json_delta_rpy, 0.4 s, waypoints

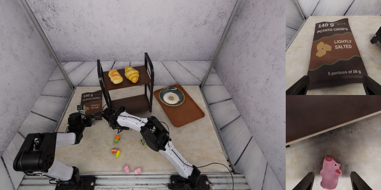R 347 82 28, 40 -6 -92, -10 -99 2, 60. L 388 333 86, 87 11 -48, 11 -99 -4, 87. Camera -130 -59 886, 66 0 -75, -1 -100 -1

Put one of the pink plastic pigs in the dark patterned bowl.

{"right": {"position": {"x": 6.8, "y": 2.8, "z": -3.6}, "rotation": {"roll": 0.3, "pitch": -1.0, "yaw": 0.5}, "grip": 0.67}, "left": {"position": {"x": 0.1, "y": 0.0, "z": 0.1}}}
